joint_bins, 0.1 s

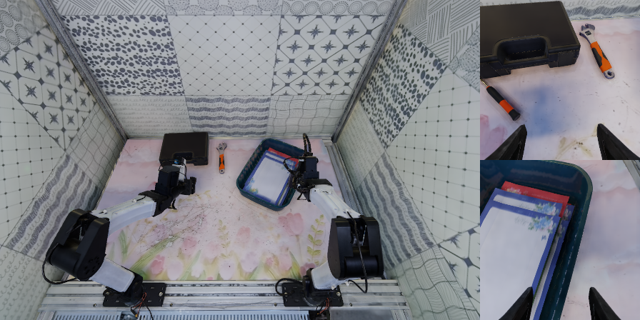R joints 1 87 55 -16 6 13, 406 -308 108, 64 -9 -76, -21 -98 -6, 58. L joints -22 90 46 7 -10 -9, 410 172 103, 78 -14 -61, -15 -99 4, 69. Camera -110 -59 890, 62 0 -78, 0 -100 0

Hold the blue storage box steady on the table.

128 132 135 118 128 131 125 125 132 133 125 128 126 169
